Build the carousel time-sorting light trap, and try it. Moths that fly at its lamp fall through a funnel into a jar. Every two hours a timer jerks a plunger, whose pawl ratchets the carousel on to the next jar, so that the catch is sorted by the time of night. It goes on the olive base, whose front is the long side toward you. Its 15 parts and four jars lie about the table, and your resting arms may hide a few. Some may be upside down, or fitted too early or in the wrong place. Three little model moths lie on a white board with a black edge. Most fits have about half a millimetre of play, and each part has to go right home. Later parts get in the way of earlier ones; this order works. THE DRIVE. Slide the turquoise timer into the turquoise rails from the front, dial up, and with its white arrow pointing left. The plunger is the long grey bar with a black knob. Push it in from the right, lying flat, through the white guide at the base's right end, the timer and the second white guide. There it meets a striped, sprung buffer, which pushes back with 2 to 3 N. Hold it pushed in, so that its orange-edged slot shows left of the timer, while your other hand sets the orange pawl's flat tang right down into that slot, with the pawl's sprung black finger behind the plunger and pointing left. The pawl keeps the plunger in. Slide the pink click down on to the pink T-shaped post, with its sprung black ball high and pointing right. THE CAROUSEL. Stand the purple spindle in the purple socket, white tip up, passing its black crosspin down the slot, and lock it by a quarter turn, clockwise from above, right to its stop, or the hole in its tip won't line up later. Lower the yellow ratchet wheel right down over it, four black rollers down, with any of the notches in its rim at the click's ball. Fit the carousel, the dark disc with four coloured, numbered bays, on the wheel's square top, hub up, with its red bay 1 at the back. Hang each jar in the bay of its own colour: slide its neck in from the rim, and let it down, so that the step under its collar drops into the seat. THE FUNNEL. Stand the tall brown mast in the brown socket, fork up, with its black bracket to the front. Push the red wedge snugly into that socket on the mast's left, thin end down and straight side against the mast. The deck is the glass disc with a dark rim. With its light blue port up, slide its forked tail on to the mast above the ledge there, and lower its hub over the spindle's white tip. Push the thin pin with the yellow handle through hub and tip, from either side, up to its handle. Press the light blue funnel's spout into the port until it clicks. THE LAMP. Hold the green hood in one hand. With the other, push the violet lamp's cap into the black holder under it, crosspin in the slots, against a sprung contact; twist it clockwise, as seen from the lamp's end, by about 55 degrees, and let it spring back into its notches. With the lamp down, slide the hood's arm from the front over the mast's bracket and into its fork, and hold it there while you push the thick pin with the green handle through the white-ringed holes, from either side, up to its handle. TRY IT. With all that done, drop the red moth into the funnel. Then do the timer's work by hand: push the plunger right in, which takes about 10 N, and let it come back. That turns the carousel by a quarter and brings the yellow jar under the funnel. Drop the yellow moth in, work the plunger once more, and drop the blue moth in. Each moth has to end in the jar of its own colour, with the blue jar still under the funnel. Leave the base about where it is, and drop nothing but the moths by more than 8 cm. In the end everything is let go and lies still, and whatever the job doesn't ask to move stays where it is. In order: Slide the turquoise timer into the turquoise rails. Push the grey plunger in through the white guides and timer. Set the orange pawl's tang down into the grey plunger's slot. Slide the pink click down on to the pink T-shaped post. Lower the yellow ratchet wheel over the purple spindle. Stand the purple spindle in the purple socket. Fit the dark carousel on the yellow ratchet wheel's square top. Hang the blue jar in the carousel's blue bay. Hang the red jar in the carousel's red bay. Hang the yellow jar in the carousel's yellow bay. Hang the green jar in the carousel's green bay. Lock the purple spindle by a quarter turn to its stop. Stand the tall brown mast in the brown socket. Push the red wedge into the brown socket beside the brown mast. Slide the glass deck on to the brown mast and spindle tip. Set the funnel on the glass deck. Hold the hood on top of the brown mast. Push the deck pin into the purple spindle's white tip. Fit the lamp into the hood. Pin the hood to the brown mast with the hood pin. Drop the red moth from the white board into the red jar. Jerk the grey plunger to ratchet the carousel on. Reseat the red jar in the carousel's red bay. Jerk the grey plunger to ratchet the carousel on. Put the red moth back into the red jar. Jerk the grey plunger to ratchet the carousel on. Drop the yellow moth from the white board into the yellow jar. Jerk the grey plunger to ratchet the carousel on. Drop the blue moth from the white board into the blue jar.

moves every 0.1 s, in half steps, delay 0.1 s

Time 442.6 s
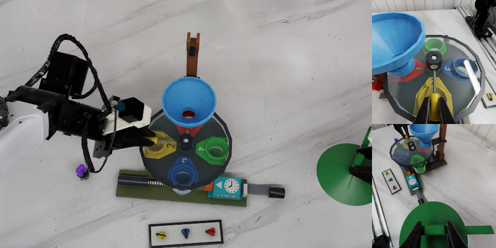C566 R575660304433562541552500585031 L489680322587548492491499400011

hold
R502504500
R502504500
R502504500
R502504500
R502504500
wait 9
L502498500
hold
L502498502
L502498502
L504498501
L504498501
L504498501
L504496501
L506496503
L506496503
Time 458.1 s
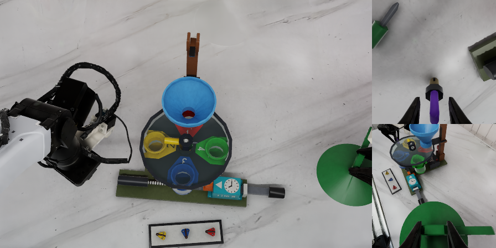C566 R575660304433562541552500585031 L453703314503600501581498442034

hold
L500500500498500500466
L500500498498498500466
L500500500500498500486
L500500500500498500492
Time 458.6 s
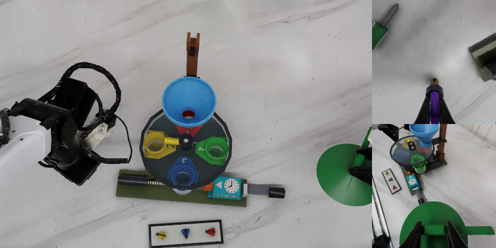C566 R575660304433562541552500585031 L453703314503600501581498441009

L500500500500498500492
L500500500500500500492
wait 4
R487496506486508504490
R475494510473516508490
R466492515463524509490
R466486519461530508490
R471482522460536506490
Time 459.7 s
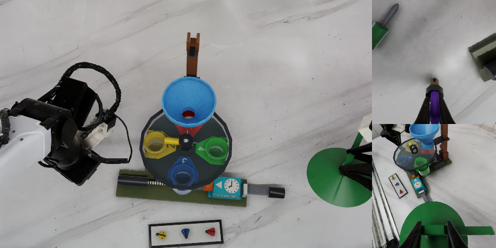C566 R569660305432565534556517581031 L453703314503600501581498441009

R473480526458538506490
R474482528458540506490
R474482528458540506490
R476484530460538506490 L502470500
R478484531464536505490 L504440497
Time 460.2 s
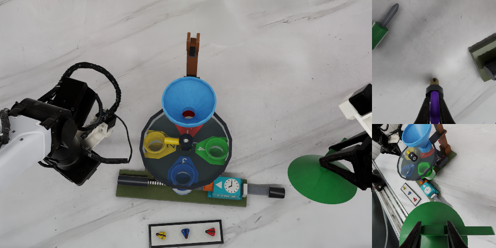C566 R561658307434570526567541561031 L453703314503600501581498441009

R484486529472532504490 L504422499502500498492
R482484529474530504490 L520408497512498486492
R480482529475530506490 L532406485519496477491
R480482529478524505490 L536416481517496475492
R478482529477526505490 L548418483522496469492
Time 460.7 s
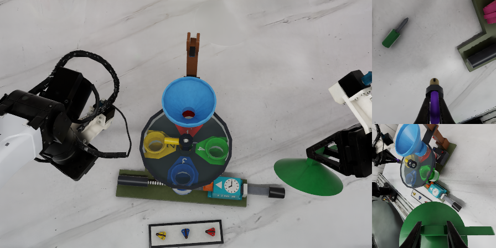C566 R556656309434572520573556539031 L456690313508599508580498441009

R474482530474528504490 L557420486523496464491
R478482527482522503490 L551434489522496467492
R478480527480524503490 L553430488523494464492
R476480530477526505490 L557430490525494460492
R478482527482522504490 L551442493522496467492
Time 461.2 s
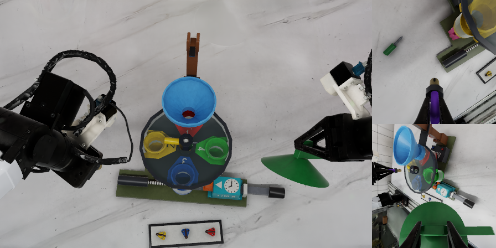C566 R551655312434573514575564517031 L464678310524595520580492441009

R475484526478524505490 L556434494525496462492
R471482526477526505490 L562428495527494460491
R476480528482522504490 L552438499523494464492
R474480528480522505490 L556428498527494460492
R472480528477524507490 L561424500530494457491
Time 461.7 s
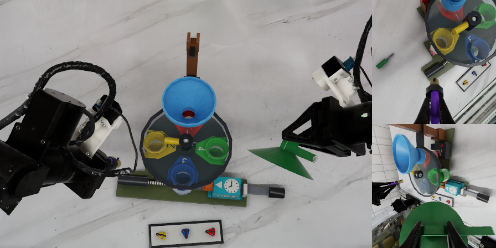C566 R547654314433573509573568494031 L473668307540586532579486440009

R473480526483520506490 L553432501525496462492
R469480523479522507490 L557422502529496460492
R465478523477524509490 L559414506532492457491
R467476523483520508490 L551424505529494462492
R465476525479522511490 L553414505532492457492
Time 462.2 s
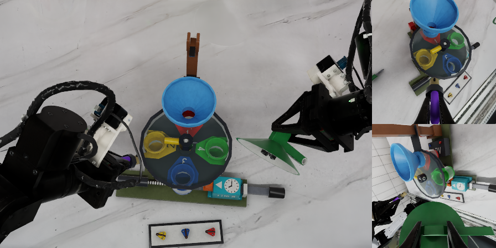C566 R542653317432573504569566472031 L483659303556572541574479437009

R463476525475524512490 L554406511534490455492
R465476525481518511490 L546420510531492461492
R461476526479520511490 L552412509534490455492
R459474526476524514490 L554410509537488450492
R453472527470526514490 L565412503541490446492
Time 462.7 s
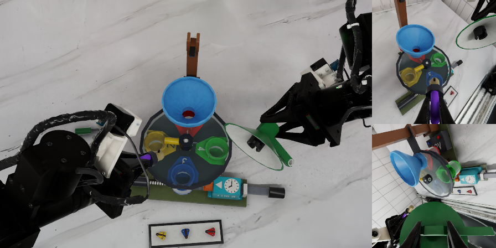C566 R537651320429571500562561451031 L492652301566555551571475435009

R450470529468528517490 L565410505544488439492
R461474526478522513490 L564426509545486435492
R473478520491514509490 L560436508545486433492
R484480514501506506490 L540432513536486442492
R486480514507502505490 L536420523531486447492
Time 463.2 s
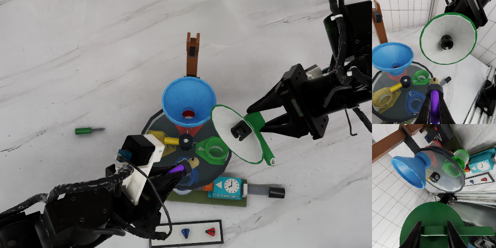C566 R533650322426567497551553433031 L505655297575531559566474429009

R486480514509500505490 L534412529527488450492
R486482514509498505490 L532428526522492456492
R490486512509498505490 L523440517517494465492
R493492509506498503490 L516438514516496469492
R497498505 L514438512514498474492
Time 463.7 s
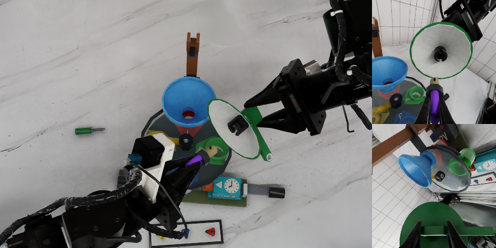C566 R531648324425566499550557435031 L511651302575516564566471430009

L512446514511498478492
L512450514509498481492
L514450514509500481492
L514444516509500481492
L510438515511500480491
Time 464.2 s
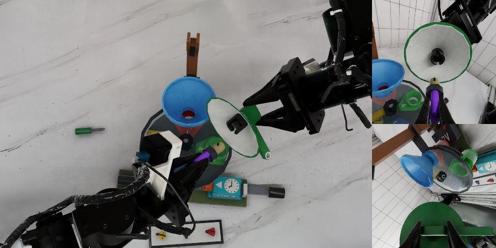C566 R531648324425566500550557435031 L513653304575516564566471431009

L506432511511498478492
L503428508511500478492
L503430508511500478492
L503432506511500478492
L501436506511500480492
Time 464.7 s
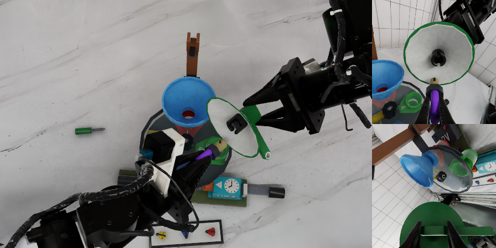C566 R531648324425566500550557435031 L514652304575514565566470431009

L501442506510500482492
L499458504508500487492
L498474500505500491491
L498488498
L498496498
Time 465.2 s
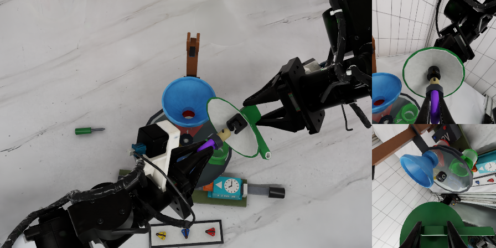C566 R531648324425566500550557435031 L514645305575505566563468430009

hold
L500506498
L500506498
L500506498
L500506498
L500506500
L500506500
L500506500
L500508500
L500506500
L500506500
L500506500
L500506500
L500506500
L500506500
L500504500
L500504500
L500508498499500504492
L497510496
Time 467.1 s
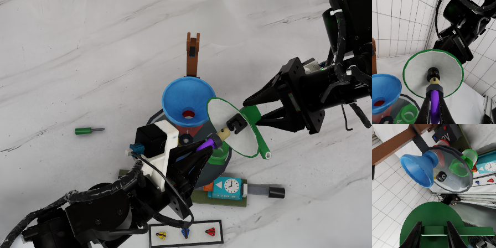C566 R531648324425566500550557435031 L514645305575505566563468430009

L498508498
L498504498
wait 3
L504502501500498502491
L509504507
L509504507
L509504509
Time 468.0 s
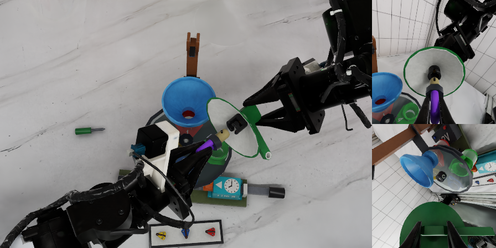C566 R531648324425566500550557435031 L514646305575508566564469430009

L507498509
L507494509
L509492507
L509490507
L509488507
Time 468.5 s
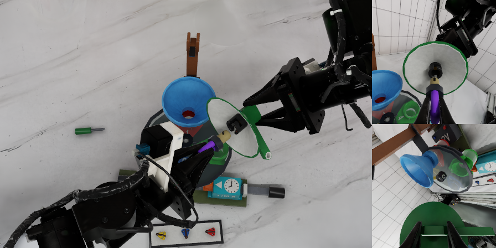C566 R531648324425566500550557435031 L515648306575509565565470430009

L509486507
L509486507
L509484507
L507482507
L505482505
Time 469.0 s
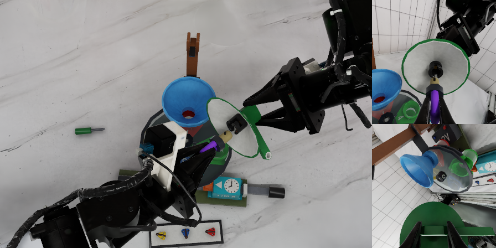C566 R531648324425566500550557435031 L516648306575509565565470430009

L503486506
L503494504
L501500504
L501502504
L501502504
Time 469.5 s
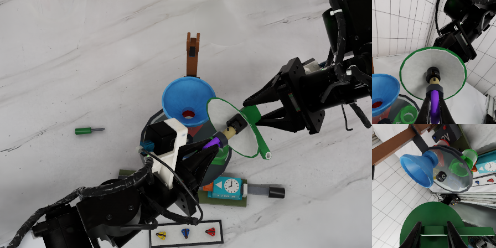C566 R531648324425566500550557435031 L516646307575507566564469430009

L501502506
L501502506
L503500504
hold
L505502503
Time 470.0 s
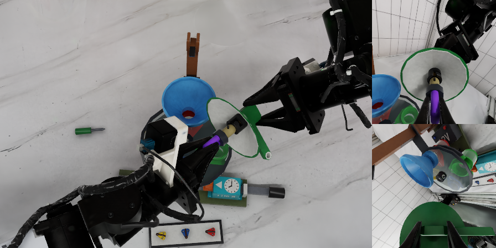C566 R531648324425566500550557435031 L517646307575507566565469430009

L505502505
L509502509
L512502510
L512502510
L512502510
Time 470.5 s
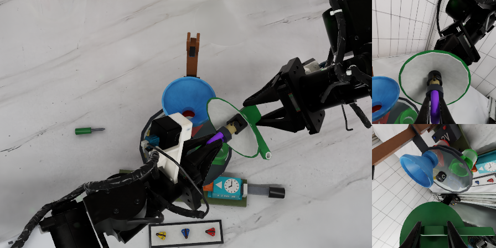C566 R531648324425566500550557435032 L518646309574507566565469431009

L512502510
L511504509
L512502510
L512502510
L512502510
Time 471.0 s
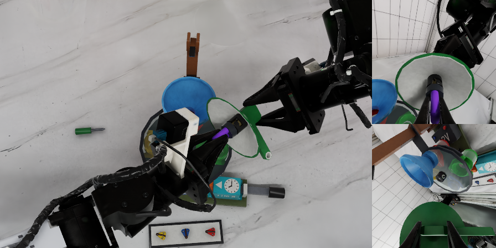C566 R531648324425566500550557435032 L520647311574507567565469431009

R497498496 L509500507
R497498492 L508500503
R495498491 L506500503
R495498491 L506500503
R495498491 L500500500
R495498491
R495498491
R495498491
R495498491 L500500500512500510491
R495498491 L500500500521502519491
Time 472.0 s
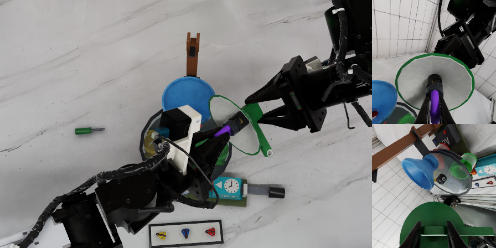C566 R532648325425567501550558435032 L521647312574507567565470430009

R495498491 L500500500532502528491
R495498493 L500500500537502533491
R495498491 L500500500541504535491
R495498491 L500500500542504537491
R495500491 L500502500543504536491
